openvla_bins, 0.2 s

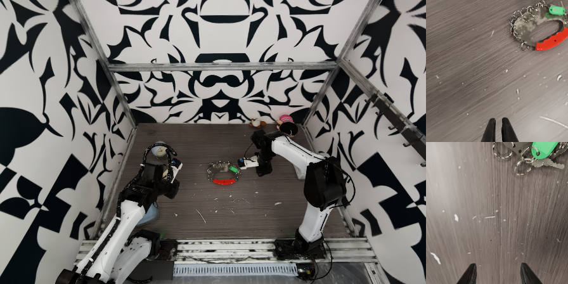R 231 143 894, 0 63 78, -1 -78 63, 44. L -162 179 787, 31 6 95, 87 38 -31, 5. Camera 885, 1 -62 -78

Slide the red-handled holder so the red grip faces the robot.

133 128 129 128 128 128 117 128 128 128 128 128 128 13
